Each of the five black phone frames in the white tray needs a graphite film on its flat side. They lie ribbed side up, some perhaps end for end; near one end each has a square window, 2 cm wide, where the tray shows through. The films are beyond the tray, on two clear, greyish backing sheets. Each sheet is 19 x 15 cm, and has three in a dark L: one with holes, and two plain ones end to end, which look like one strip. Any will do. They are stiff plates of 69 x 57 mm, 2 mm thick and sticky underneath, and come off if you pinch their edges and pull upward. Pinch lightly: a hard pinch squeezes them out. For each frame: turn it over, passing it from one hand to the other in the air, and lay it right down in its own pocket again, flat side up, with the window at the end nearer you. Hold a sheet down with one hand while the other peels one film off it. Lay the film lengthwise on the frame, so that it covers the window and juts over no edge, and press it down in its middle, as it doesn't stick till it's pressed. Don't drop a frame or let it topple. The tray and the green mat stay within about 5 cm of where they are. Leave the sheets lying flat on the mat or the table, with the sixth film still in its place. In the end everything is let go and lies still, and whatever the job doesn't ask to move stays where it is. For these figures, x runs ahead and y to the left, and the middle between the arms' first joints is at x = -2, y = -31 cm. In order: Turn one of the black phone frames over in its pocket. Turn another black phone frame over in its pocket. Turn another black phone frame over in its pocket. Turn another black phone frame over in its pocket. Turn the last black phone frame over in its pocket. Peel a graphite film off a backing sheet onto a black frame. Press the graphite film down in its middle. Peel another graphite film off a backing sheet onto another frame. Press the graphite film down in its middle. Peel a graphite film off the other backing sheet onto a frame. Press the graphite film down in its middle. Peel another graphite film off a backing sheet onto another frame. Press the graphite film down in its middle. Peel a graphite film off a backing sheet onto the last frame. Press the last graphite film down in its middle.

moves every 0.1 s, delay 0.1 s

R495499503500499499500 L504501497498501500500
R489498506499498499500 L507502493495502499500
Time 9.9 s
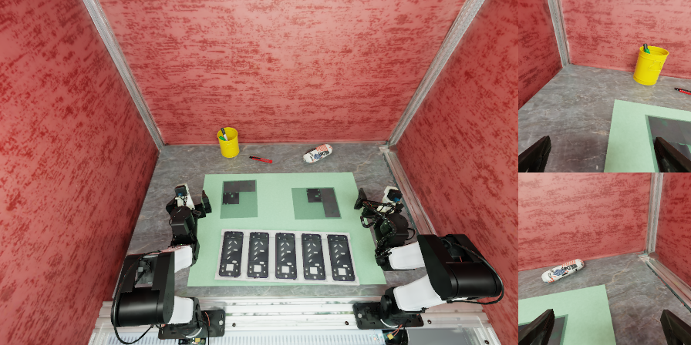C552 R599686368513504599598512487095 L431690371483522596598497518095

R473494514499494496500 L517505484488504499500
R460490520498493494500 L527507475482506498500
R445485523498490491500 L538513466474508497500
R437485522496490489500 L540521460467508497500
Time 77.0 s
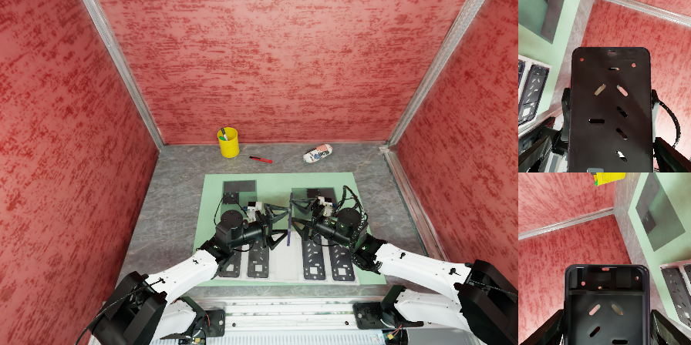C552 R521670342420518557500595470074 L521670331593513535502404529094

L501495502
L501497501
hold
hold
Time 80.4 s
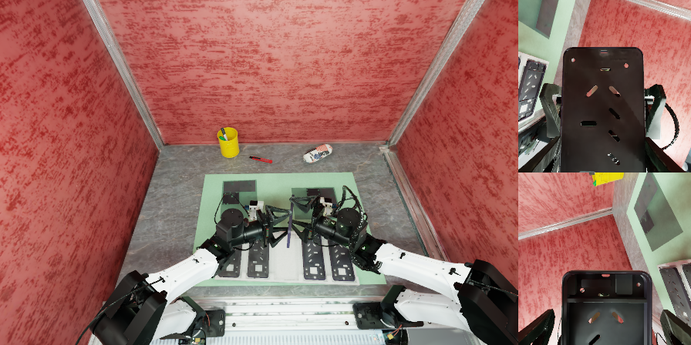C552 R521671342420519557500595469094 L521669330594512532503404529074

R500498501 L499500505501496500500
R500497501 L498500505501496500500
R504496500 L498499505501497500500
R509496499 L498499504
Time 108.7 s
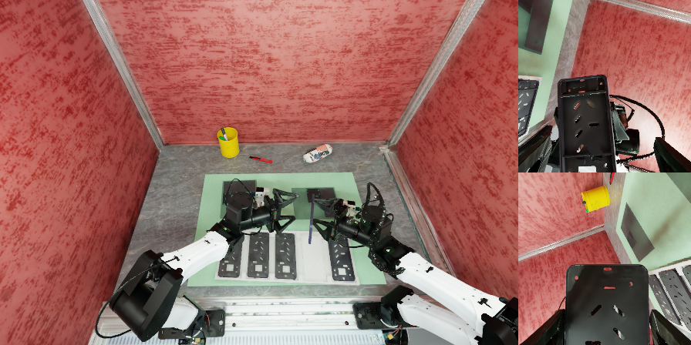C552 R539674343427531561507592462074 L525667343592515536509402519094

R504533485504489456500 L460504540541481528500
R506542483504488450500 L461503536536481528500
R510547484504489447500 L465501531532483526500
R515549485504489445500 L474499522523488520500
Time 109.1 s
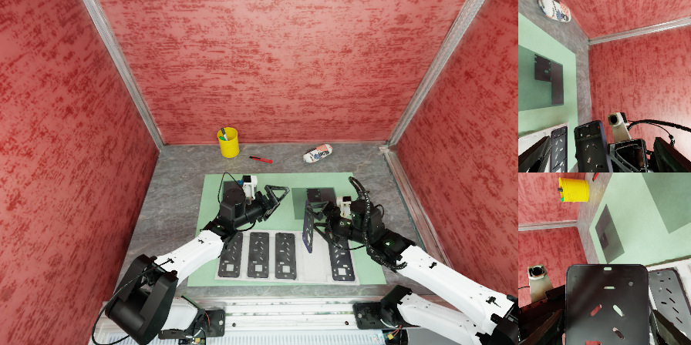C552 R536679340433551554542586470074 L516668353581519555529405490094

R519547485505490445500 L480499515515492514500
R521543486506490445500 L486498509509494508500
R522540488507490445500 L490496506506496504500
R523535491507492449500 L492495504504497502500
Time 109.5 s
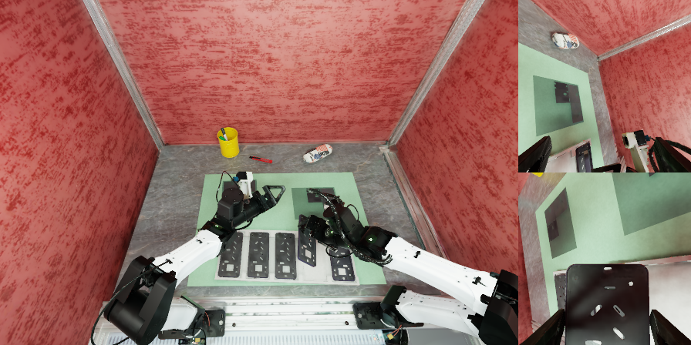C552 R535694333461579548585550486074 L512670357575521563542412478094

R524530493507493454500 L493495503503497501500
R524525497507496465500 L493495503502497501500
R522522499506499473500 L494495502502497500500
R518521502505501483500 L495496502
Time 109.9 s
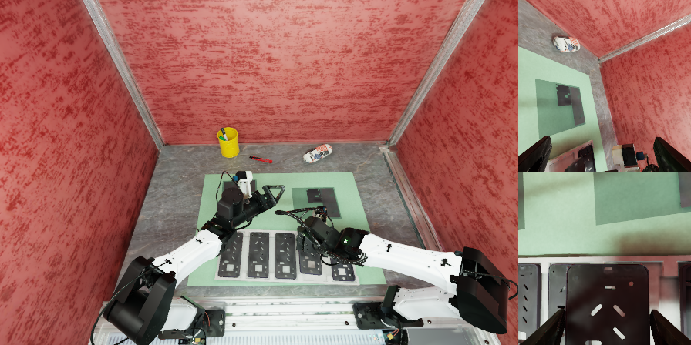C552 R537704331486586549598518496074 L511669358574520564543413477094

R515524501504502488500 L496498501
R513523501503502492500 L498500501
R511520501503502494500
R508512501503501495500
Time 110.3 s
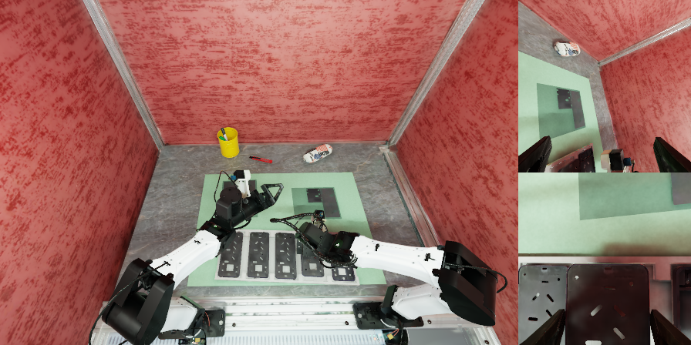C552 R539710331492586550599512496074 L510668358573519565544413477094

R507507502503501496500
R508504501503502496500
R509504500502502495500
R511505499501502494500
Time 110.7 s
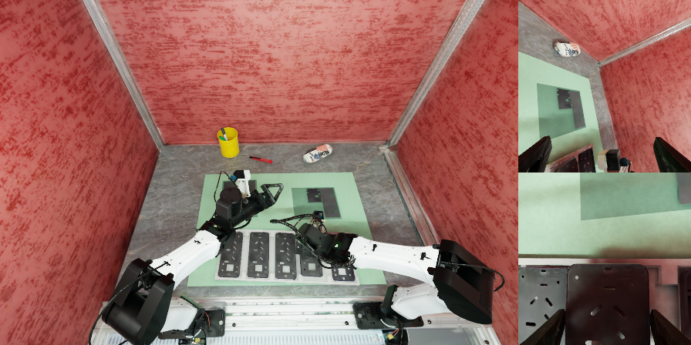C552 R538711331490586551599513497074 L510668358573519565544413477094

R511505498501502494500
R510505498501502495500
R509504498500501496500
R506502498500501497500
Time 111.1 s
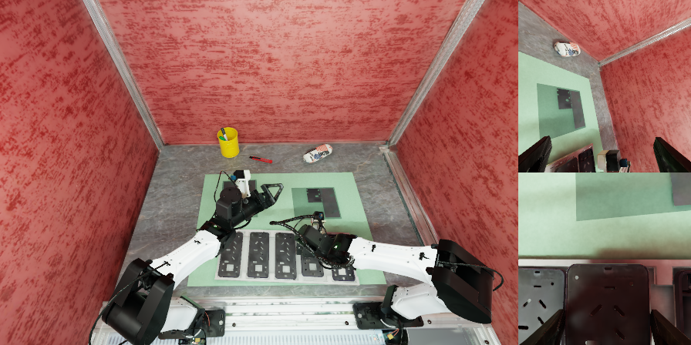C552 R540712331493585552599510496074 L510668358573519565544413477094

R504501499
R502501499
hold
hold
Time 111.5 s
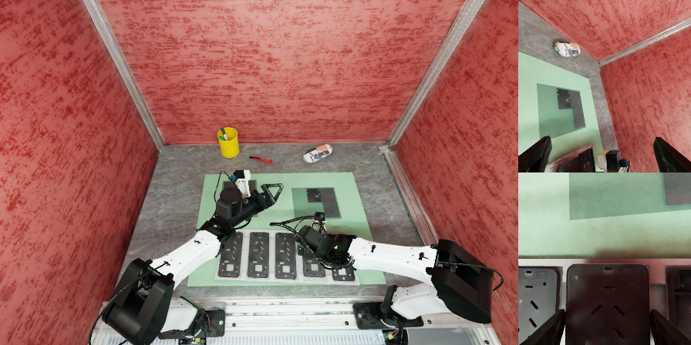C552 R541712331496585552600508496074 L510668358573519565544413477094

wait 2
R500502499499500500500
R500505499498500498500
R501508498498500497500
R501508498498500497500
R500506498498500498500
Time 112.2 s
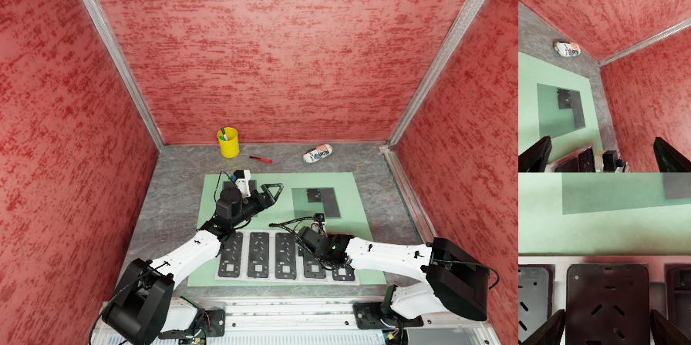C552 R542715330499586550600504495074 L510668358573519565544413477094

R500505499
R500506499498500498500
R500506499498500498500
R500505499
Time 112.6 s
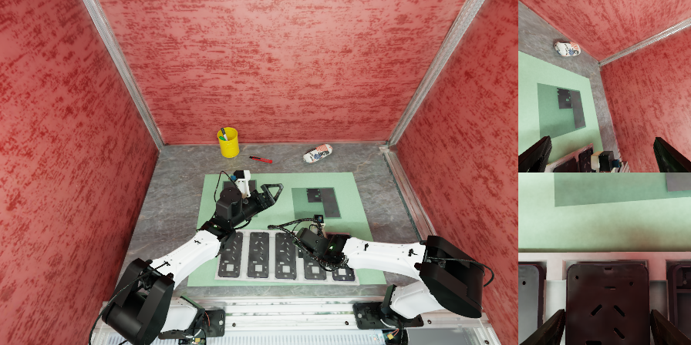C552 R542717330501587549600502495074 L510668358573520565544413477094

R499502500
R500502500
R500502499
R499502499
R500502499
R500502500
R499502500
R499502499
R500502499
R500502499499499499514
R500502499499499499513
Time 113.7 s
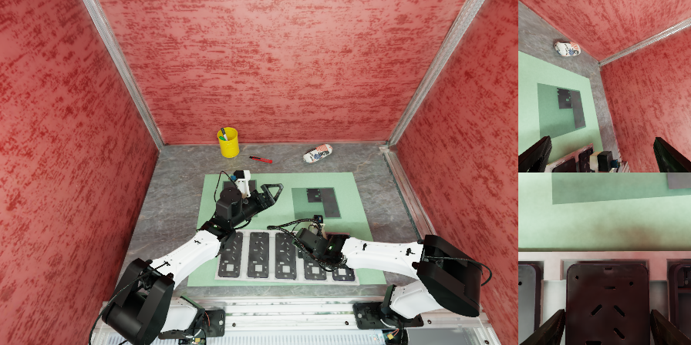C552 R542717330501587549600502495076 L510668358573520565544413477094

R499501500499500499509
R498498500
R498497501
R497497501
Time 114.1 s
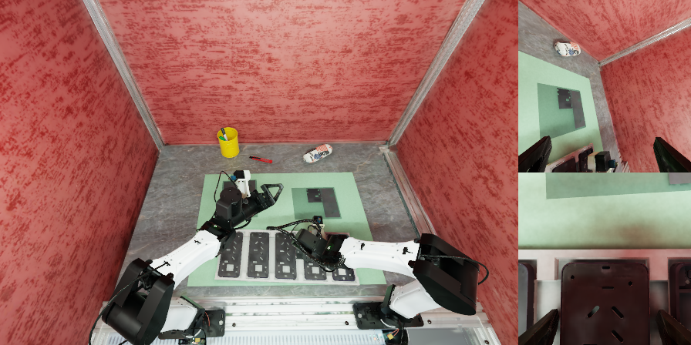C552 R543718330503588548600500495087 L510668358573520565544413477094

R497493501
R497489501
R497479501
R498469501
R497461501
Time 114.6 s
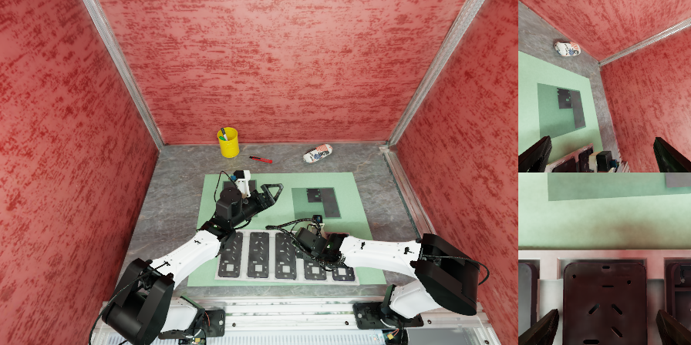C552 R542715330503588547600499495087 L510668358573520565544413477094

R499460500
R508470497499499501506
R515480495498499500506
R529489491495499502500
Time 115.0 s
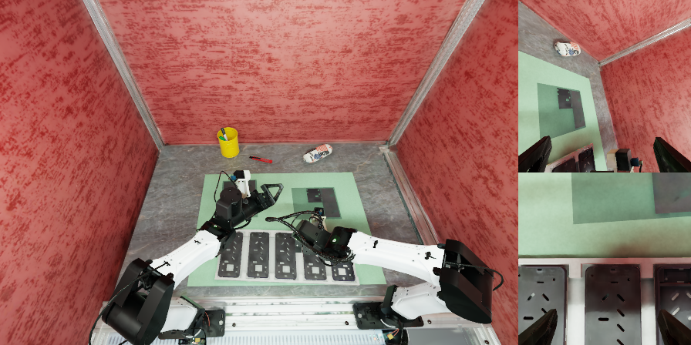C552 R541705330500587549600503495091 L510668358573520565544413477094

R539496489493499503500
R532501490494498502500
R531504488493496503500
R529505488492495504500
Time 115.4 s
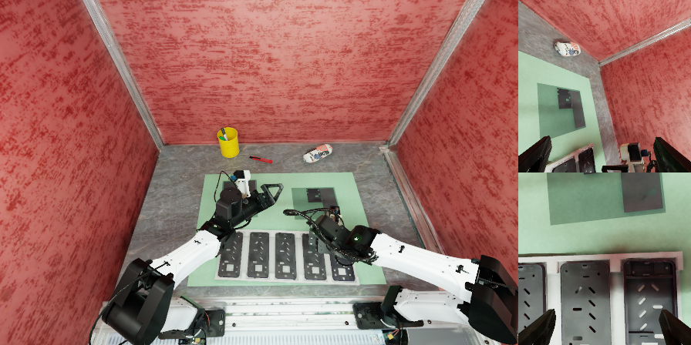C552 R552702328498589545600506493092 L510668358573520565544413477094

R531505488492496504500
R525504489494496504500
R518507489494494504500
R512509491495495502500
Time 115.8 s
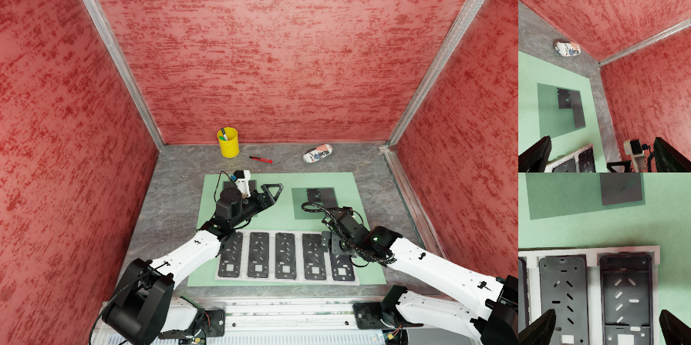C552 R561702327495591541599509492092 L510668358573520565544413477094

R505512493496495502500
R499514495498495502500
R499515496499496502500
R498512500500498502500
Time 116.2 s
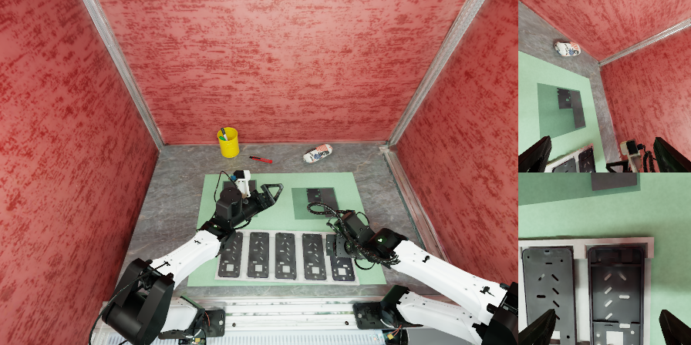C552 R564705325494593537599508494092 L510668358573520565544413477094

R497509502501498503500
R496509503501498503500
R497511502
R497511502
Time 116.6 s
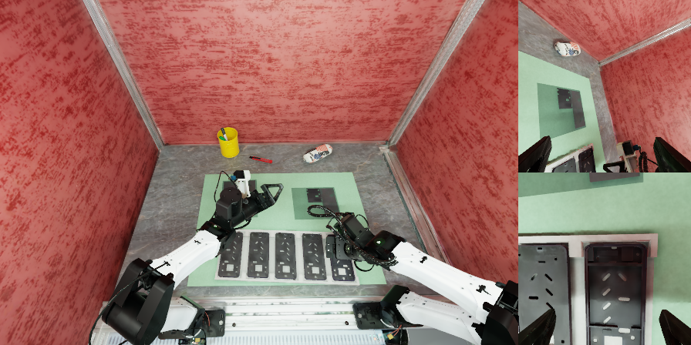C552 R564709324494593536599509495092 L510668358573520565544413477094

R497509502
R497506502
R497503503
R497503502
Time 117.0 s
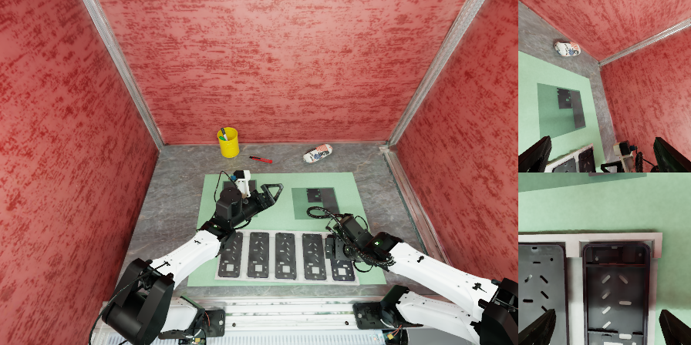C552 R564710325493593536599509495092 L510668358573519565544413477094

R498503501
R498503501
hold
hold
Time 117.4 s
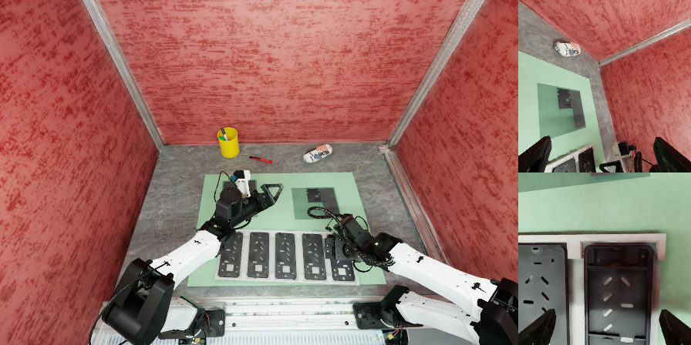C552 R564711325492593537599510496092 L510668358573519565544413477094

hold
hold
hold
hold
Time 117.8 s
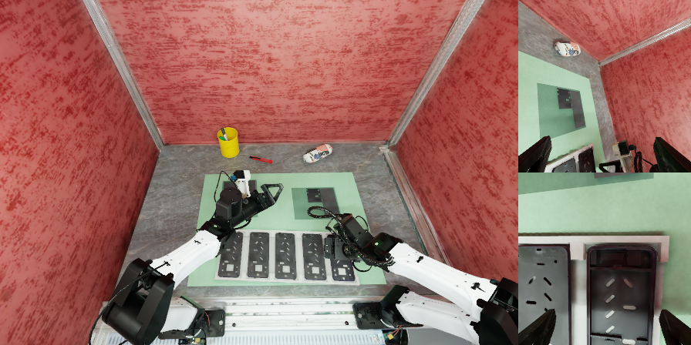C552 R563711325491592537599511496092 L510668358573519565544413477094

R502502499499501498500
R503504498498501498500
R504507498497501496500
R505508497496501496500
R505510497496501495500
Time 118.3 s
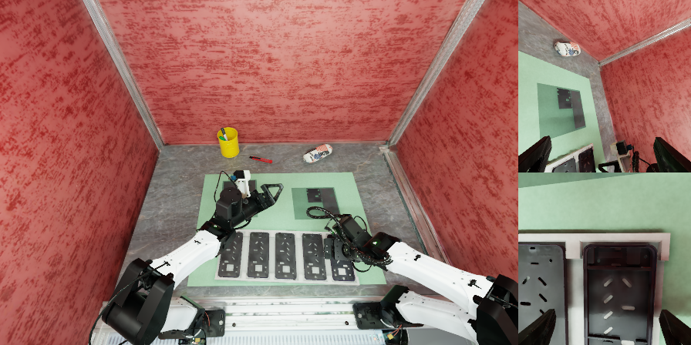C552 R564712325493594535600509496092 L510668358573519565544413477094

R505509497496501496500
R504508497496501496500
R504507497497501496500
R504507497497501496500
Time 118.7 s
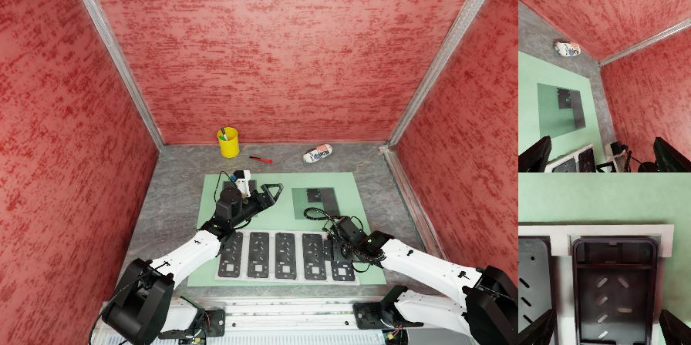C552 R565716324497595530600505495092 L510668358573519565544413477094

R504506497497501496500
R503504498498501497500
R503502499
hold
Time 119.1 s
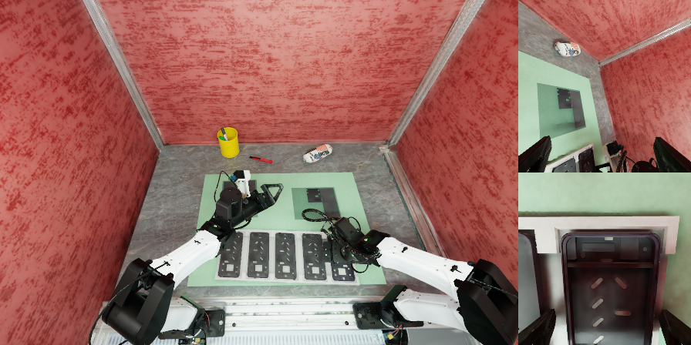C552 R565718323499596527600502495092 L510668358573519565544413477094

hold
R502500500500501499494
R502500500500501499494
R502500500500501499488
R502500500500501499488
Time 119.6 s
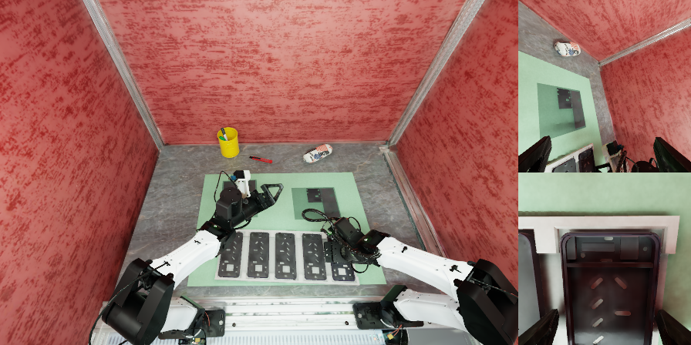C552 R565718323499596527600502495085 L510668358573519565544413477094

R502499500500500499488
R502499500500500499488
R501500500500500499489
R501500500500500499494
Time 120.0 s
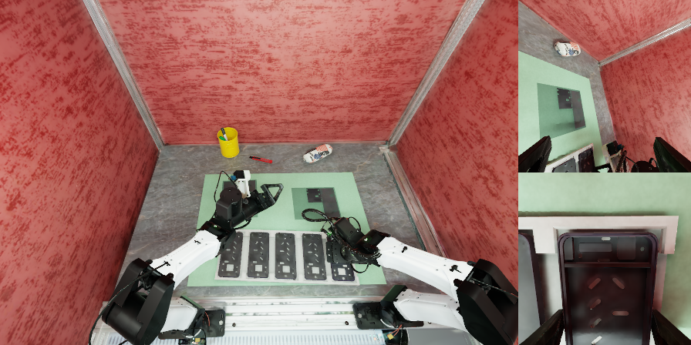C552 R566718323500596527600502495074 L510668358573519565544413477094

R501499500500500499494
R501499500500500499494
R501499500500500499504
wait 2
R500495501
R500492501
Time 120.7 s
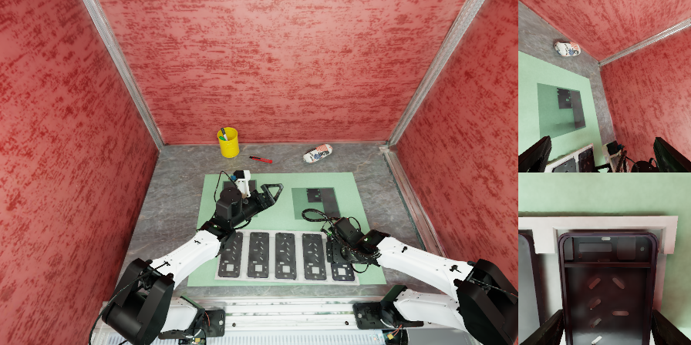C552 R566718323500596527600501495074 L510668358573519565544413477094

R499481501 L504502495502500503500
R498471501 L508503491505499506500
R497463502 L520506479513497513500
R498460500 L529507468520496520500
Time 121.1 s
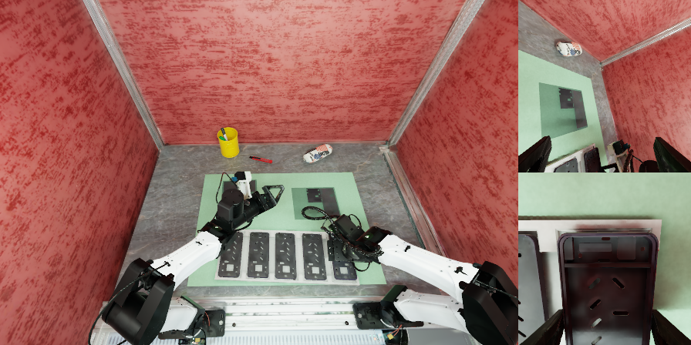C552 R566711324502596527600500495074 L513670356572521566548416475094

R500462505500504503500 L537508459528493526500
R501464510499507504500 L538508459534489531500
R502458524500514507500 L536508461538485534500
R500452535500520510500 L534511465540482535500
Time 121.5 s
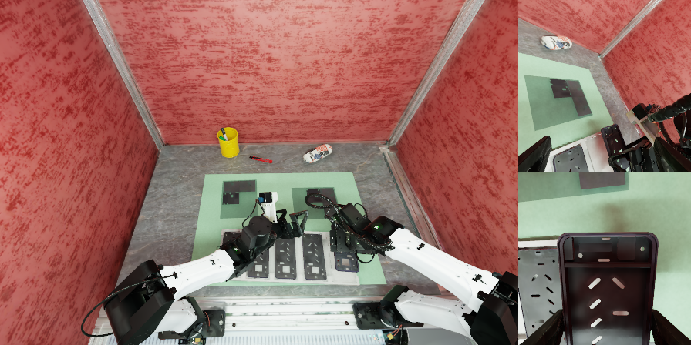C552 R566700327501596529599502490074 L529673338570520569563436455094

R497449541500523512500 L532514467540480536500
R496449541500524514500 L533508467541480535500
R495461530499519512500 L532498472539481531500
R495471520498515511500 L530493475537482527500
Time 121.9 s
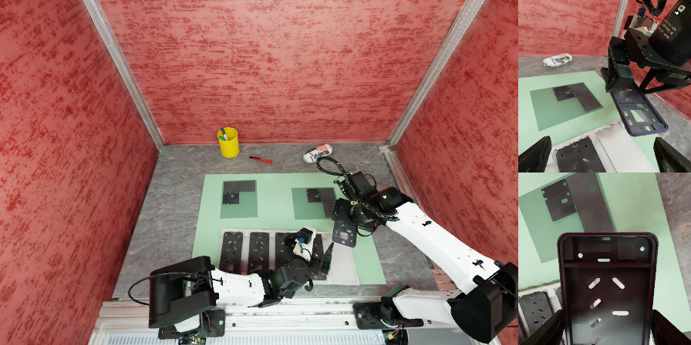C552 R567683343501594533593511466074 L544683322558515580581483444094

R495486506497509508500 L521491490528485520500
R495494500497505506500 L515493501521487515500
R495498497498502505500 L509492512512491509500
R494498499499500505500 L507493517507494506500
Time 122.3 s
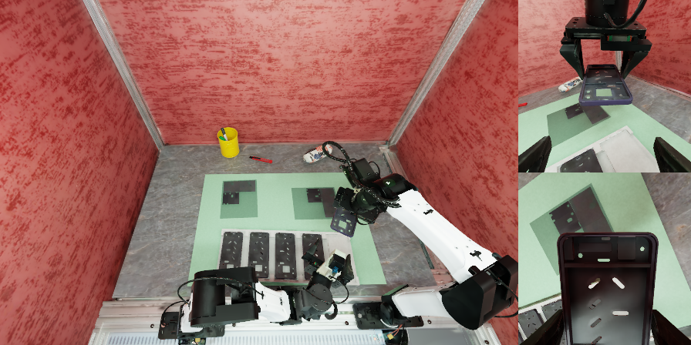C552 R568678347501595532589514456074 L553682317548501588587514452094

R493497500500500505500 L505498515503496504500
R493497501500500505500 L504502513502498504500
R494497501500500504500 L505506506501499504500
R496497502500500503500 L505507504501500504500
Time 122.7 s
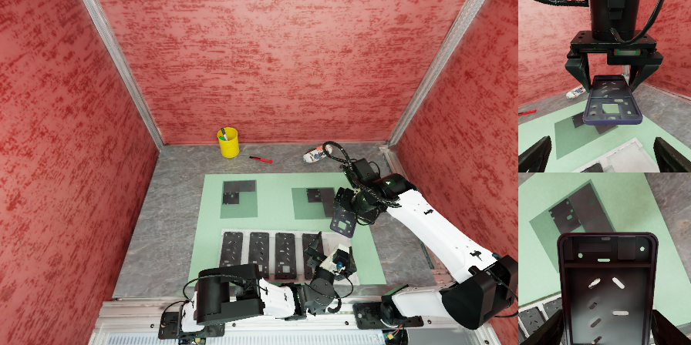C552 R567678347499595531588516456074 L553679321544498590589517457094

R497498501 L505507503500500504500
L505506503500500503500
L504506503500500503500
L504506503500500503500
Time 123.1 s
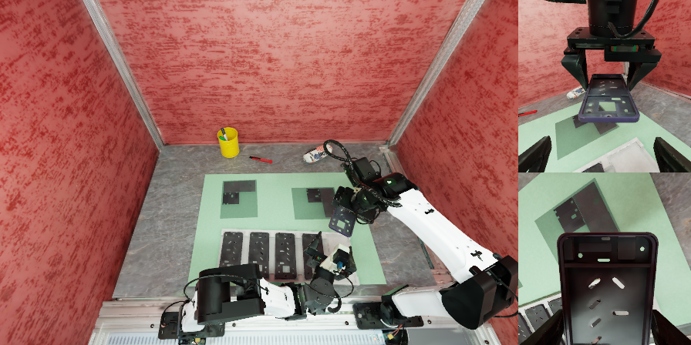C552 R566678347496595531588518456074 L553679321544498590589517457094

L504507502500500503500
L503506501500500503500
L502504500
L501502500
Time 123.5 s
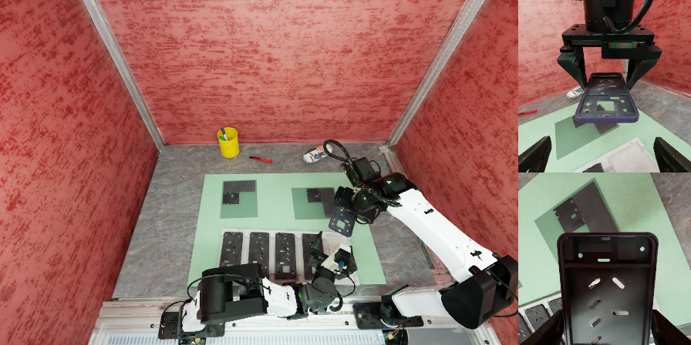C552 R566678347497595531588518456074 L554680322543499590589519458094

hold
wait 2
L502499502
L504499505
L508499510499501499500
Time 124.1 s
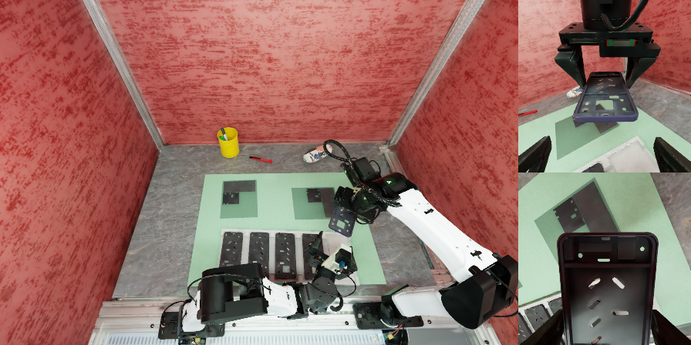C552 R566678347497595531588518456074 L554680322544499590588520457094

L510499514498501498500
L510500515
L510501513
L508503511
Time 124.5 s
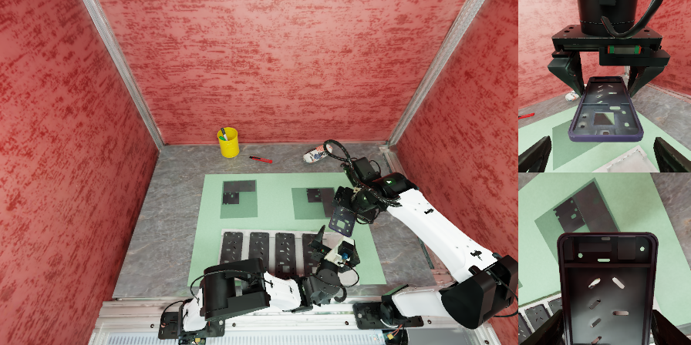C552 R566678347497595531588518456074 L557679327543499590589519458094

L507504509
L506503508
L505501507
L505501506
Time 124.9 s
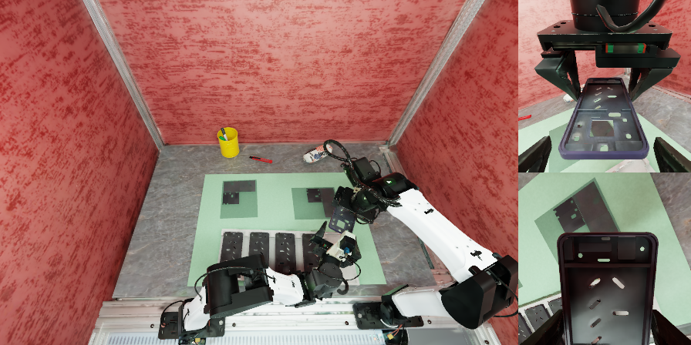C552 R566678347497595531588518456074 L559680330544500590588519457094

L505500507
L504501506
L503501504
L502501502
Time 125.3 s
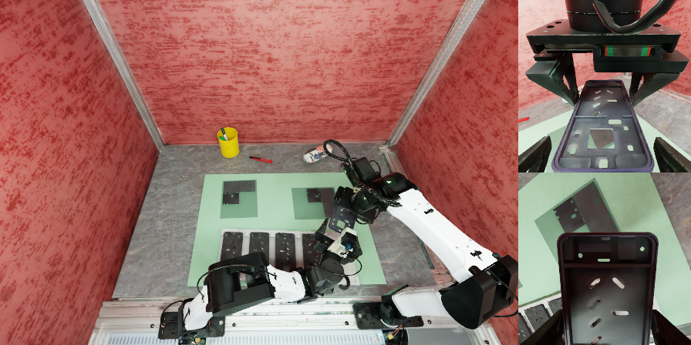C552 R566678347497595531588518456074 L560680333544500590588519457094

hold
hold
hold
hold
L500500500500500499494
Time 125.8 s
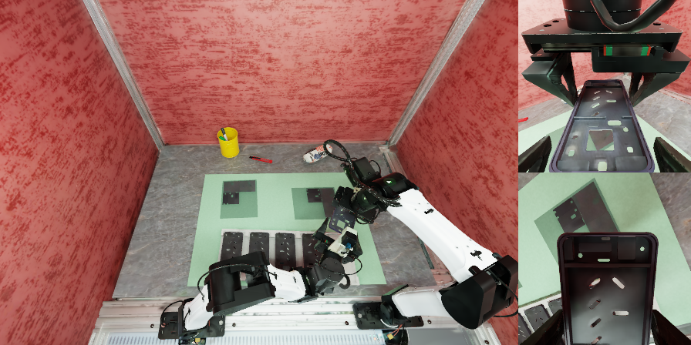C552 R566678347497595531588518456074 L561680333544500590588519456094

L500500500500500499494
L500500500500500499488
L500499500500500499488
L500499500500500499488
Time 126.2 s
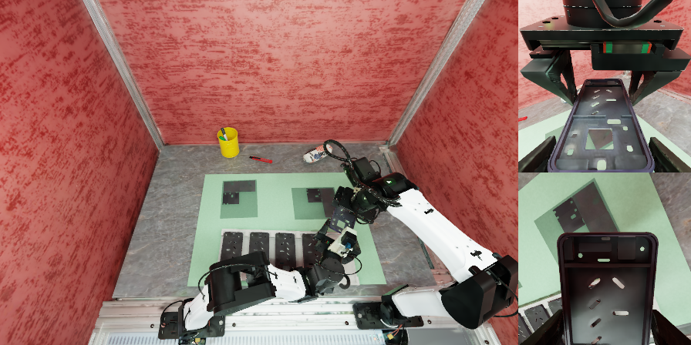C552 R566678347497595531588518456074 L561681333544500590588518456079

L500498500500500499488
L500499500500500499488
L500499500500500499489
L500499500500500499494
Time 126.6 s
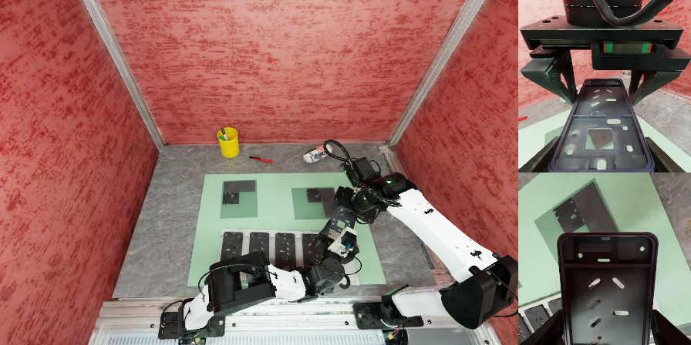C552 R566678347497595531588518456074 L561681333544500590588518456074

L500499500500500499494
L500499500500500499494
L500499500500500499504
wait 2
R500500500500499500521
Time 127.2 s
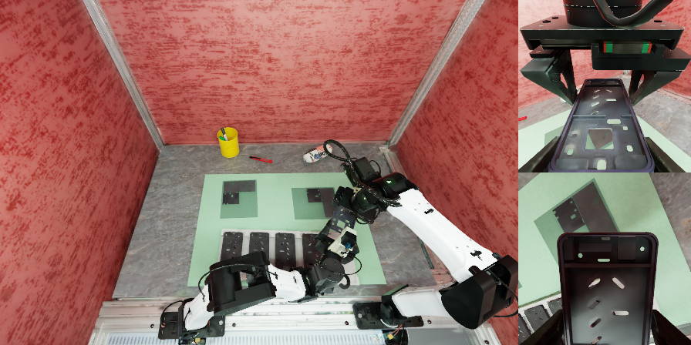C552 R566678347497595531588517455074 L561681333544500590588518456074

R500500500500499500521
R500500500500500500514
hold
hold
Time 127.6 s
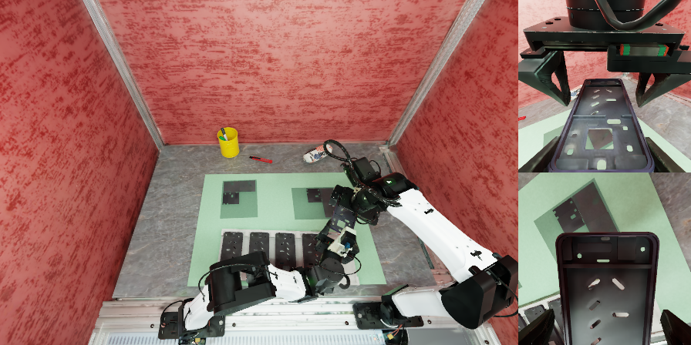C552 R566678347497595531588517455095 L561680333544500590588517456074

hold
R501495500
R502491499
R503480498500499501500 L499500500499500498500
R506472496 L499499500497500495500
R508473493502499507500 L497499500493500485500
